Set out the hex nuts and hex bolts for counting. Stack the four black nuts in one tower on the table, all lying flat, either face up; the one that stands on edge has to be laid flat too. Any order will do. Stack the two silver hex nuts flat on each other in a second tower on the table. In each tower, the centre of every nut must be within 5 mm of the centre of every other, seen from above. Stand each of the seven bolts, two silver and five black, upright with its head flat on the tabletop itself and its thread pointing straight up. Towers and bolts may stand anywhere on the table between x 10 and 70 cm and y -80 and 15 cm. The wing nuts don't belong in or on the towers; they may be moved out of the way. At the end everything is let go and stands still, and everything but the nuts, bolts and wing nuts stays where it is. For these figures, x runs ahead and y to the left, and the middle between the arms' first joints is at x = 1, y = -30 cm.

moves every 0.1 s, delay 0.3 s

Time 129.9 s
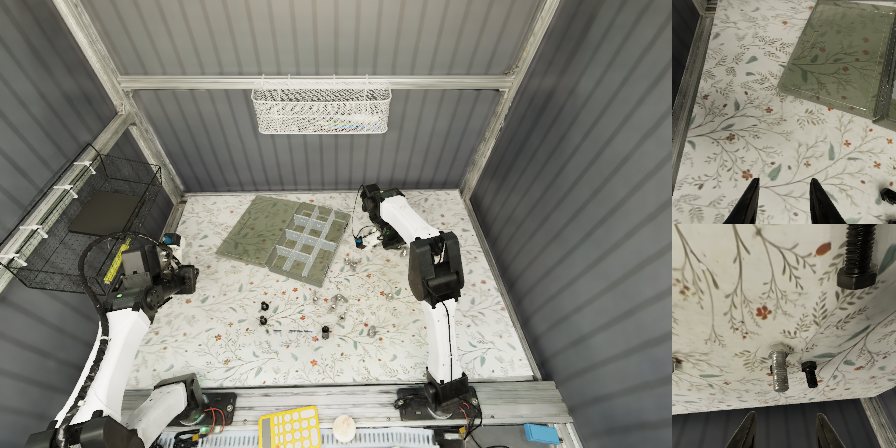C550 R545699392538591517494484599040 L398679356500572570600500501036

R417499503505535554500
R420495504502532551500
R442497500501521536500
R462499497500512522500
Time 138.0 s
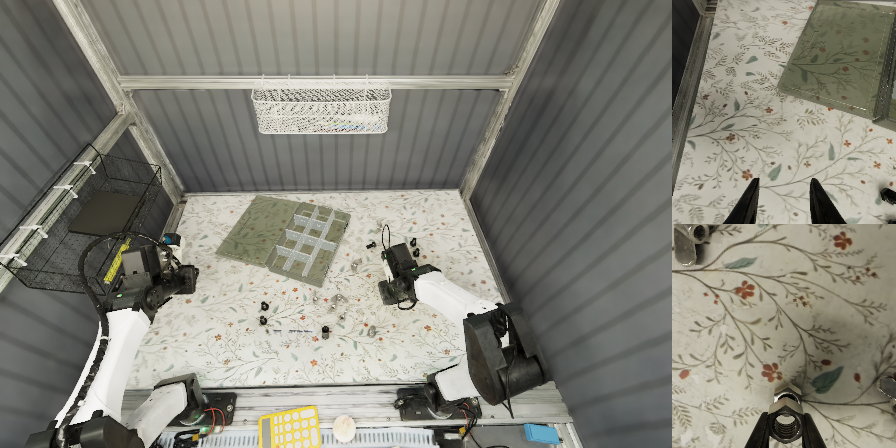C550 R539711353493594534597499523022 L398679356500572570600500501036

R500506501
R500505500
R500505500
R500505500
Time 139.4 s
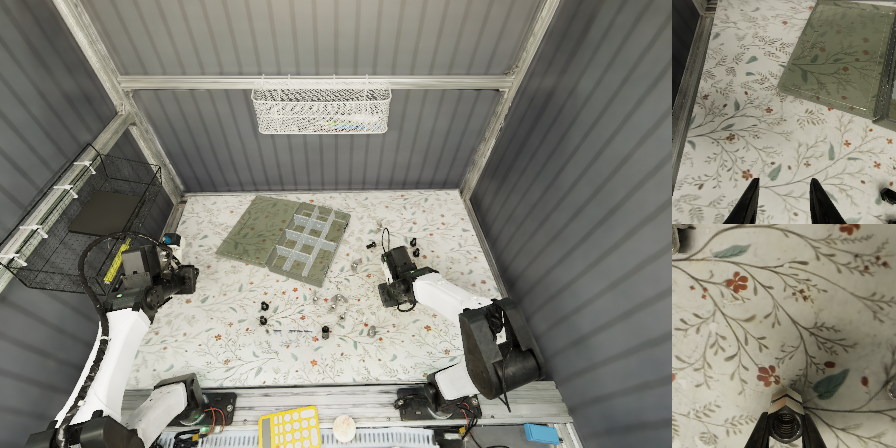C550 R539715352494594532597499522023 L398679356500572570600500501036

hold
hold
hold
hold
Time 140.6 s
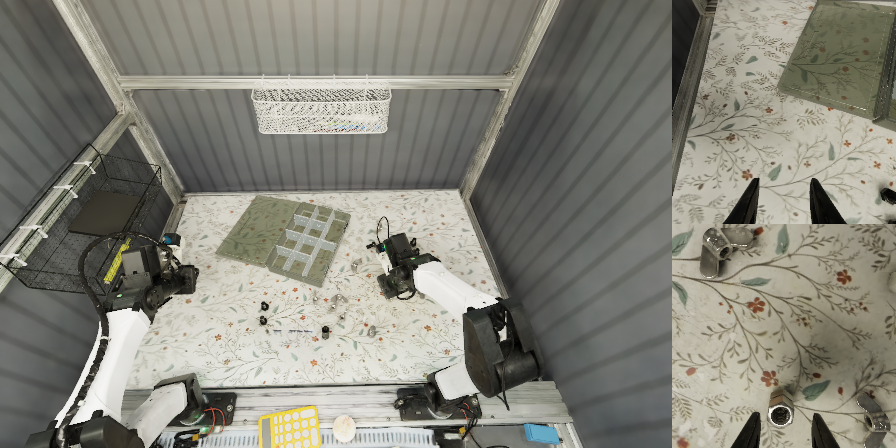C550 R538706359495594532590491542035 L398679356500572570600500501036

R494500530484430471500
R494501528481430471500
R495502525479431473500
R496504521476433474500
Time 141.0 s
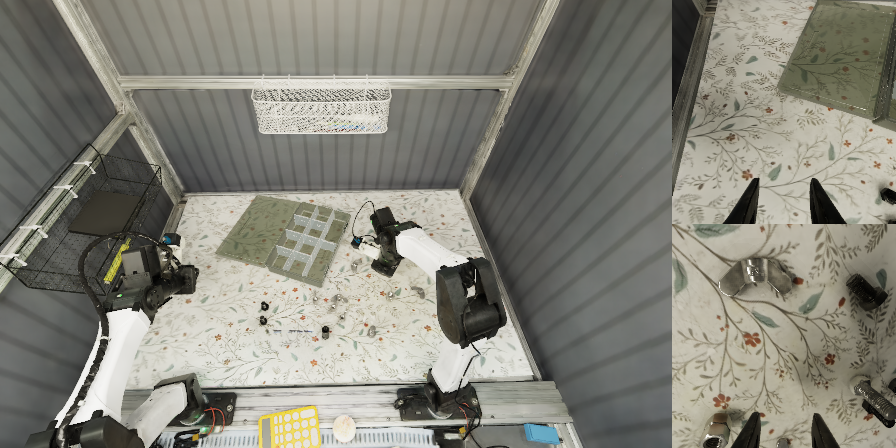C550 R535705375503597525542476587035 L398679356500572570600500501036

R497505517476439477500
R497507513477446480500
R495510514485464486500
R492512517493479491500
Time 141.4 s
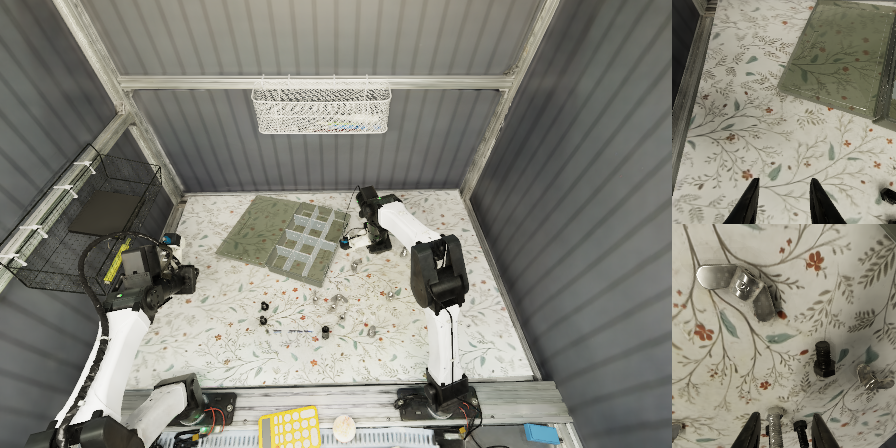C550 R530704392511598519477484596035 L398679356500572570600500501036

R495511506495490494500
R498508496495494494500
R501506488494496494500
R501505487494497495500
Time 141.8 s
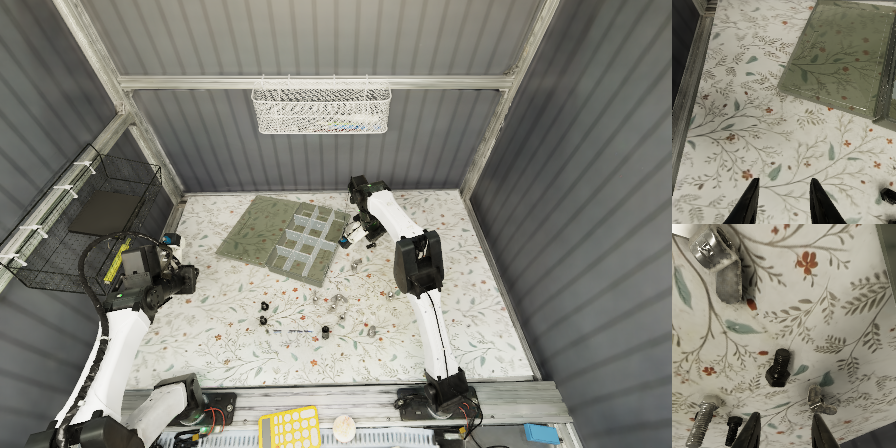C550 R527705404514597518445492583035 L398679356500572570600500501036

R501505488494498495500
R501505488494499495500
R501505489495499496500
R501505492496499497500
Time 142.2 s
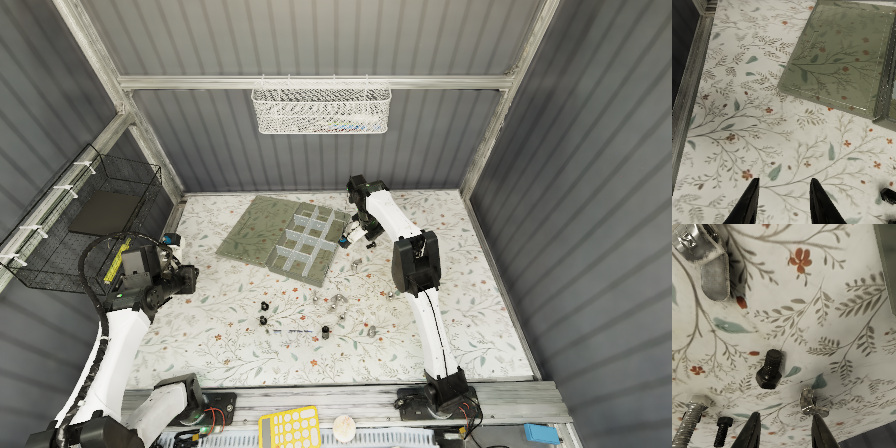C550 R527706404515597518443493582035 L398679356500572570600500501036

R502504495497500498500
R503504497
R501502499
hold
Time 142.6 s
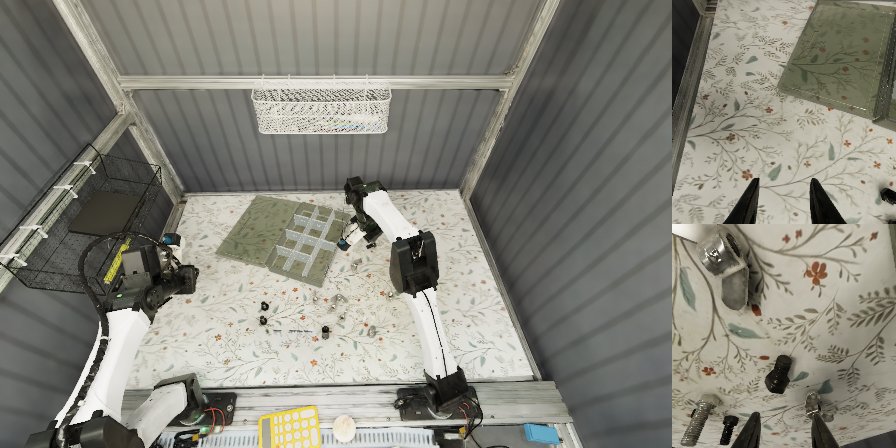C550 R527706402518597515442498581035 L398679356500572570600500501036

R500498502
R500498502
R500499502
hold
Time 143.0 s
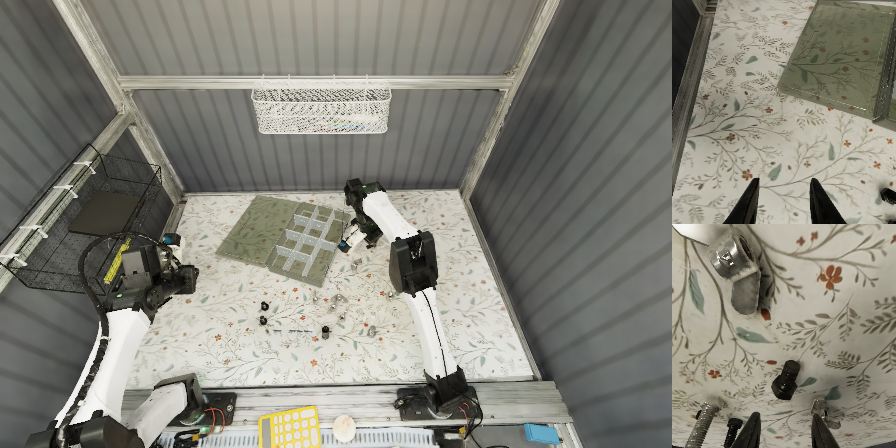C550 R527708401519597513442501581035 L398679356500572570600500501036

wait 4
R498507505503500501500
R496515509504500502500
R497521507503500501500
R498521504
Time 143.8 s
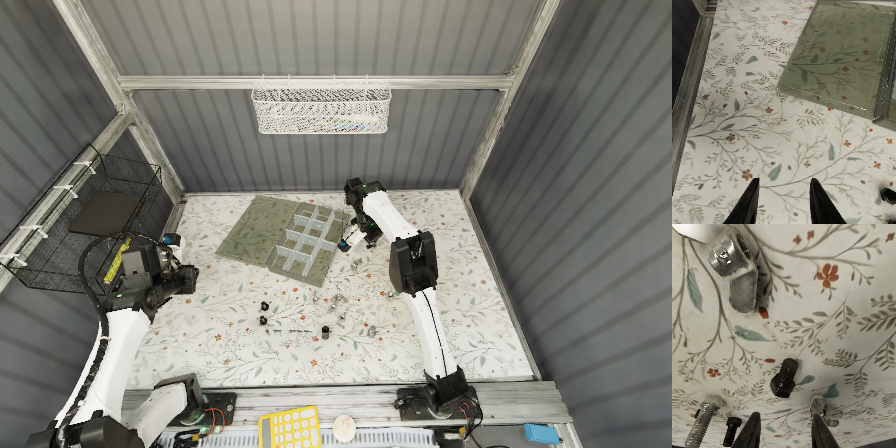C550 R527707401519597513442500581035 L398679356500572570600500501036

R499519502
R500517500501500500500
R500511500501500500500
R500508499500500500500
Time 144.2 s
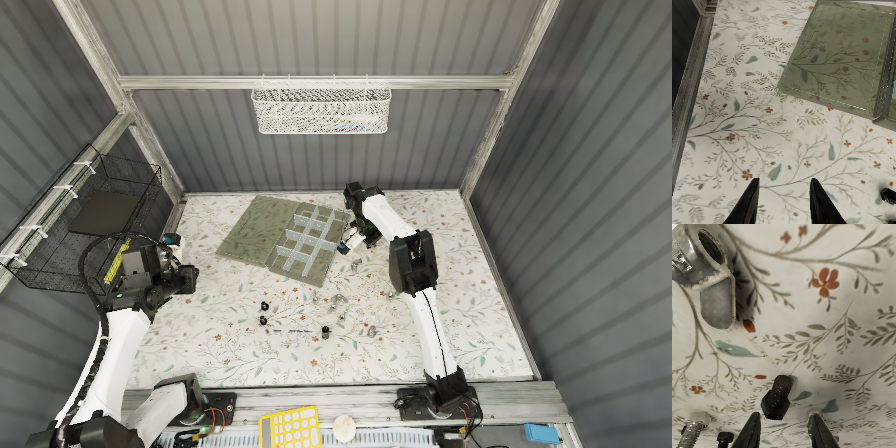C550 R527713402518597514442499581035 L398679356500572570600500501036

R501506498
R501505498
R501505498
R501504498
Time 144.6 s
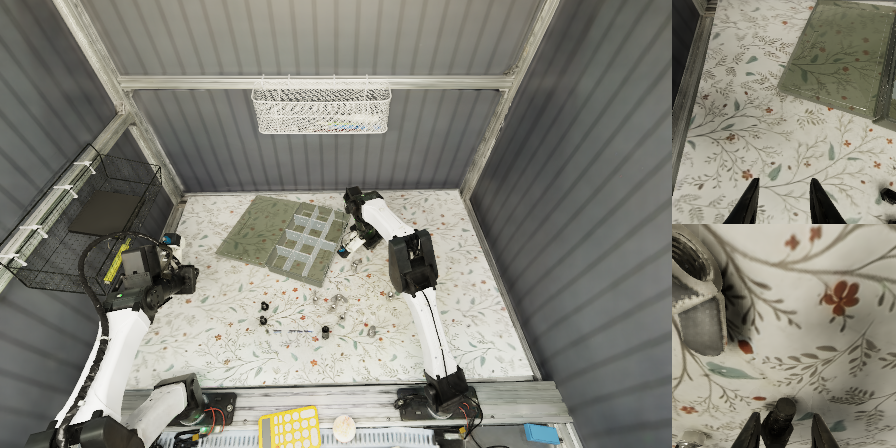C550 R527717402518597514442499581035 L398679356500572570600500501036

R501504498
R501504498
R500504498
R500502499
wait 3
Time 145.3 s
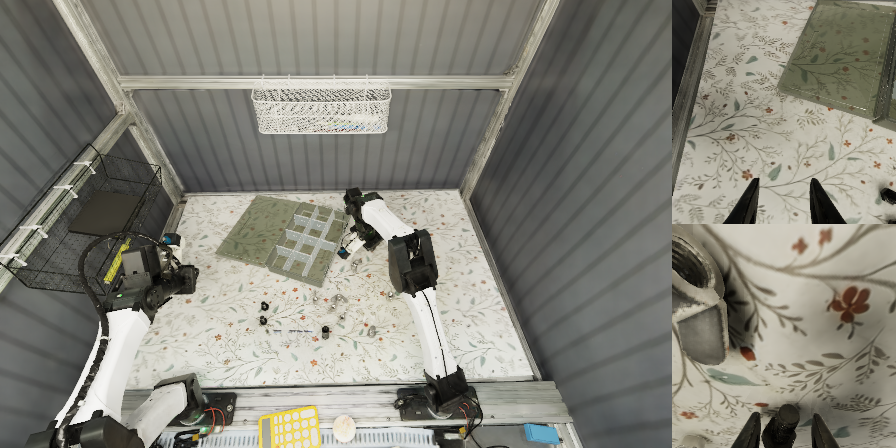C550 R527718402518597514442500581035 L398679356500572570600500501036

R500499500500500500465
R500499500500500500465
R500499500500500500486
R500499500500500500488
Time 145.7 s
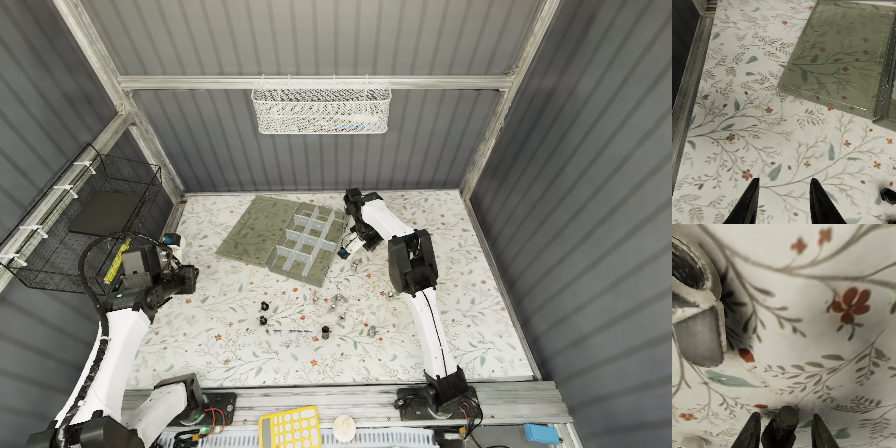C550 R527718402518597514442500581025 L398679356500572570600500501036

R500499500500500500488
R500499500500500500488
hold
hold
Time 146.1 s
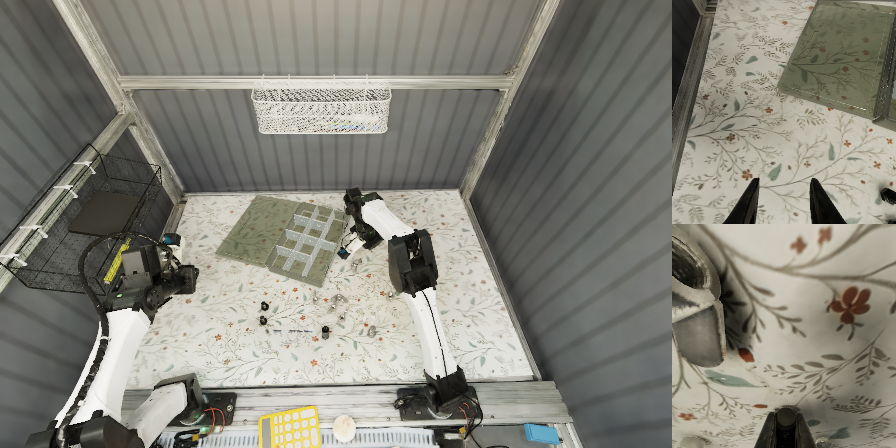C550 R527718402518597514442500581013 L398679356500572570600500501036

R501487498
R501475496499500500490
R505458505508515510490
R509443517519530521490
R518436527530543532490
R528429539539551539490
R535433540541553543490
R535439537541551544490
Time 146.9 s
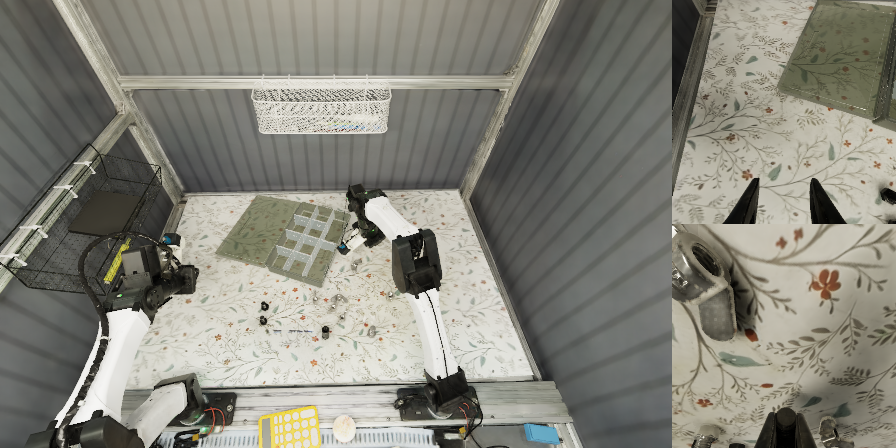C550 R529712401513598516453492588013 L398679356500572570600500501036

R535445532539548546490
R536444530539545548490
R539440531541542549490
R541434530543539550490
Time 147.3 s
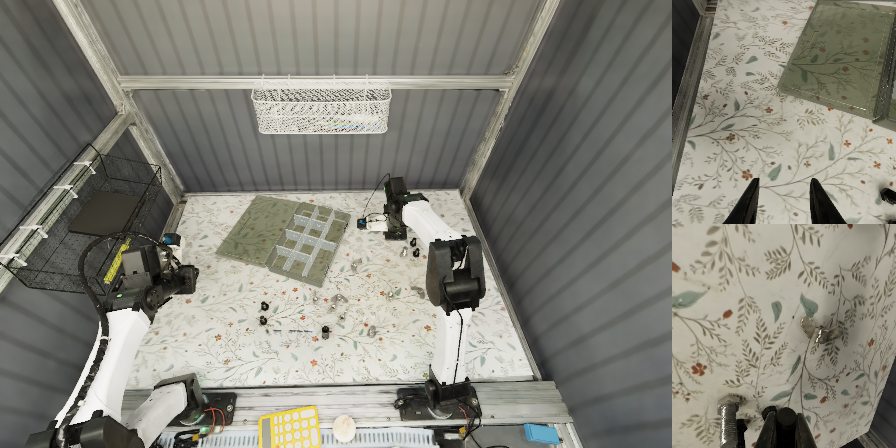C550 R545699404500591542511459590013 L398679356500572570600500501036

R542431529546534550490
R543428527548530549490
R543431524549524546490
R543432521551520543490
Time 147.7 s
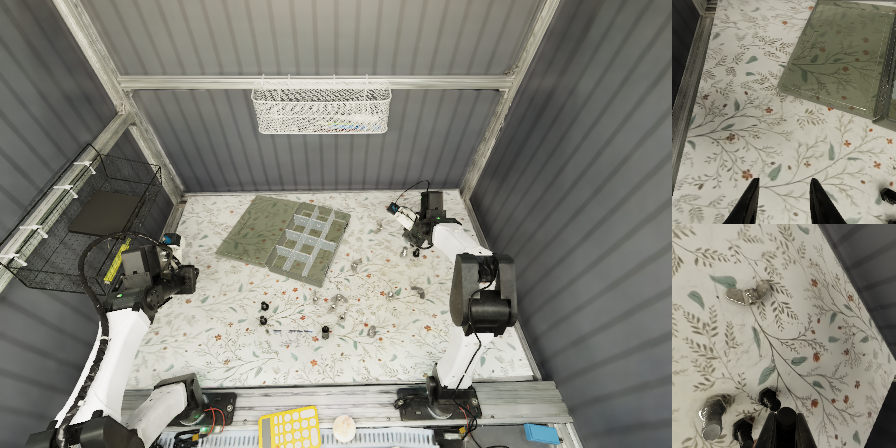C550 R562695404494575566567454559013 L398679356500572570600500501036

R540441517550515537490
R537450514549510532490
R529479511539506522490
R523501506531503514490
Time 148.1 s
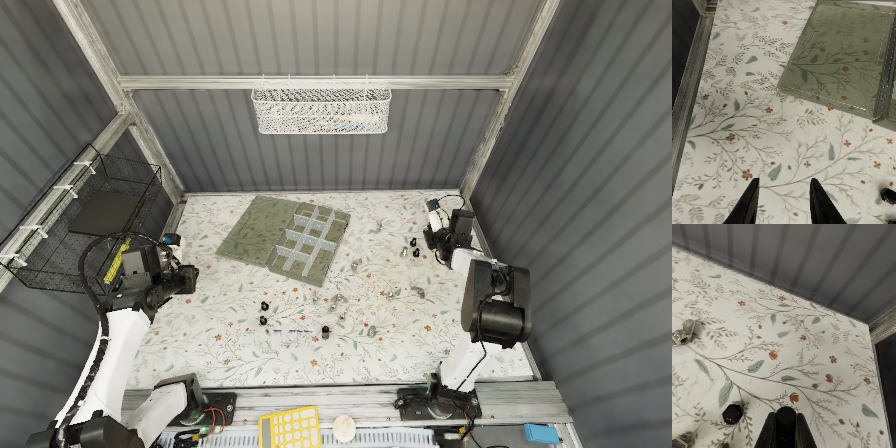C550 R578692405496547588595475518013 L398679356500572570600500501036

R511515504519501507490
R505520503511499503490
R501510504509498501490
R500504504508498500490
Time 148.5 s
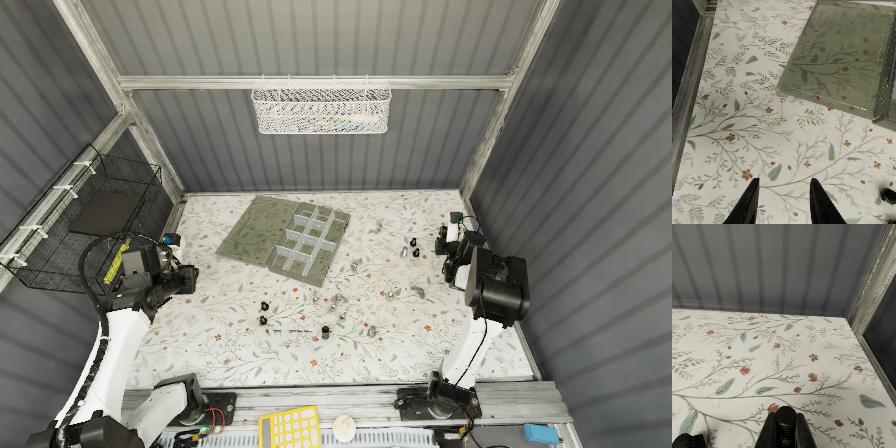C550 R589702406500528596600496501013 L398679356500572570600500501036

R501497505509498500490
R500500503506499501490
R500500503504499501490
R500500502503499501490
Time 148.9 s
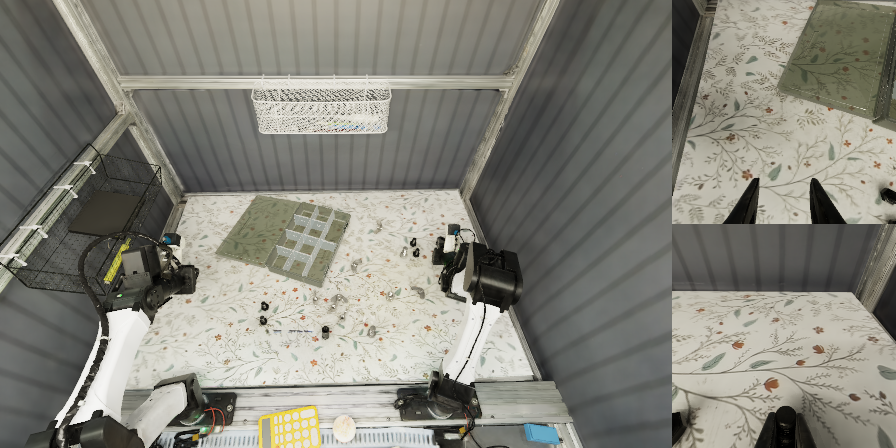C550 R589713405499529596600499501013 L398679356500572570600500501036

hold
hold
hold
hold
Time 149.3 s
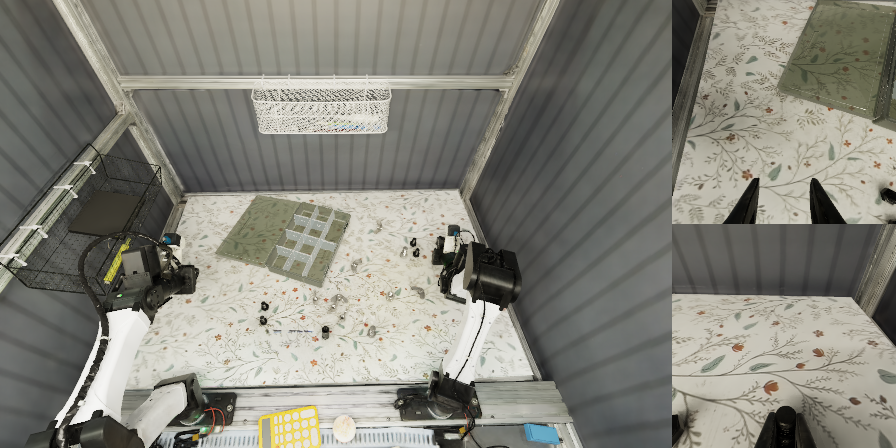C550 R589713405499526596600498501013 L398679356500572570600500501036

hold
hold
hold
hold
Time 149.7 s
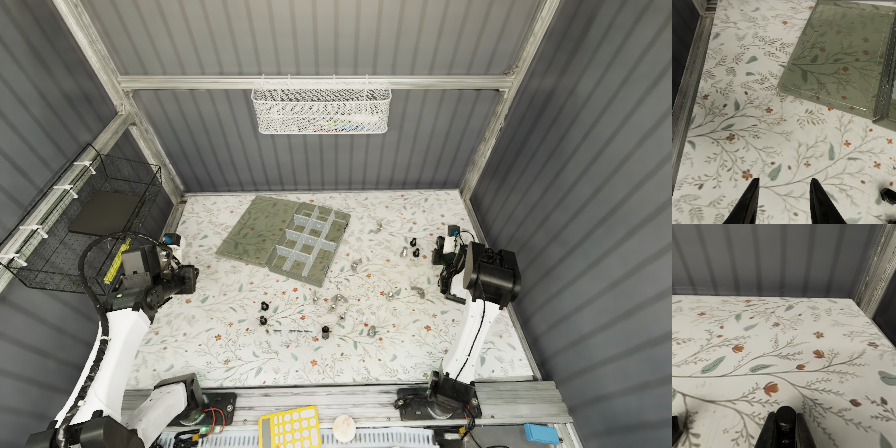C550 R589713405499525597600498502013 L398679356500572570600500501036

hold
R500500500500500500528
R500500500500500500528
R500499500500500500522
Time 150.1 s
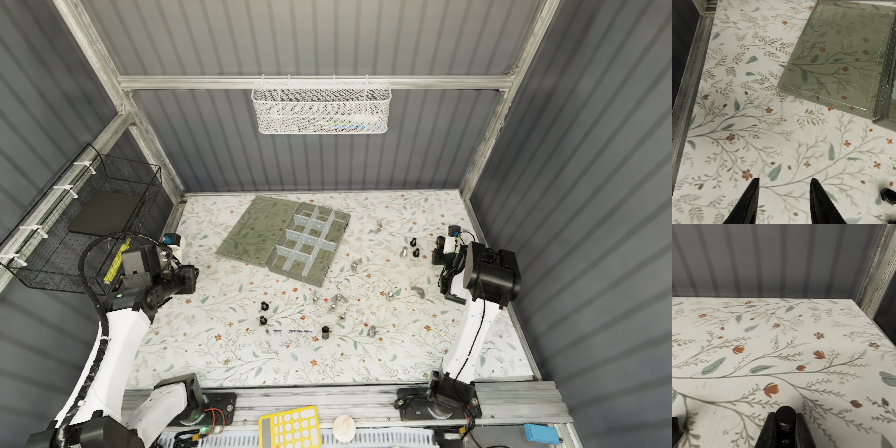C550 R589713406498525597600499502013 L398679356500572570600500501036

R501492502
R501488503504500499500
R501488503504500499500
R501489502504500499500
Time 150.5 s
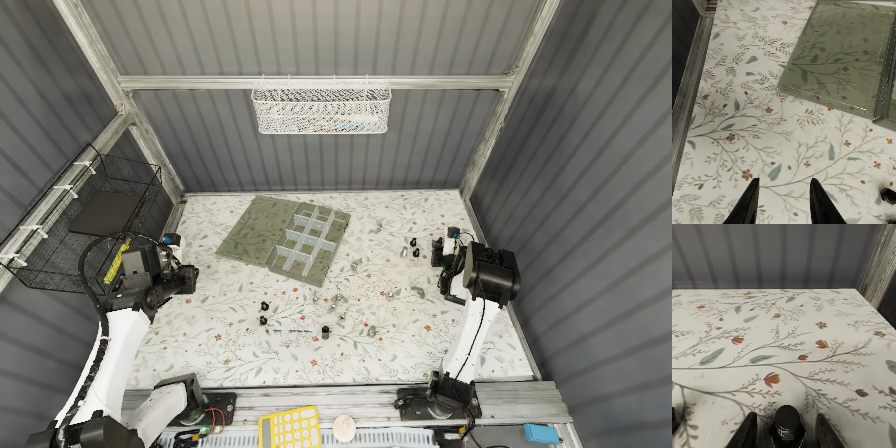C550 R589716405498528596600501502040 L398679356500572570600500501036

R501489502503500499500
R499485493499501500500
R498482483495503501500
R495489460481506504500
R495503441468510507500
R493507430463511507500
R491510425461511507500
